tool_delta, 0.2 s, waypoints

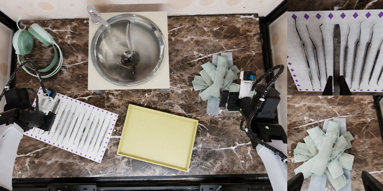R 333 771 122, -1 78 63, 100 -1 2, 94. L -392 827 20, 0 100 5, 93 2 -36, 9. Camera 885, -2 99 13, 100 2 0

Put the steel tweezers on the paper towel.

R500500500500500500500 L504462495498504501491
